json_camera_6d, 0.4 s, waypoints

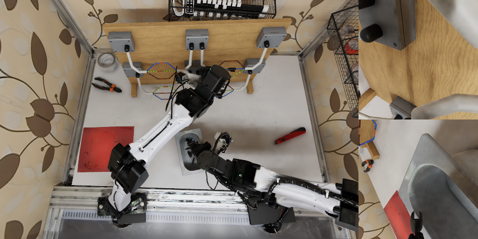R 57 105 750, -49 -33 81, 43 71 56, 1. L 118 -179 720, 23 -63 74, -1 -76 -64, 10. Camera 886, -1 -32 -95
{"right": {"position": [0.057, 0.105, 0.750], "rotation": [0.758, -0.620, 0.200, 0.434, 0.709, 0.556], "gripper": 0.001}, "left": {"position": [0.118, -0.179, 0.720], "rotation": [-0.974, -0.140, 0.180, -0.009, -0.764, -0.645], "gripper": 0.010}}

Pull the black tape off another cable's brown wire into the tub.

{"right": {"position": [0.059, 0.105, 0.752], "rotation": [0.762, -0.617, 0.198, 0.432, 0.712, 0.554], "gripper": 0.000}, "left": {"position": [0.122, -0.182, 0.722], "rotation": [-0.969, -0.150, 0.196, -0.013, -0.760, -0.650], "gripper": 0.000}}
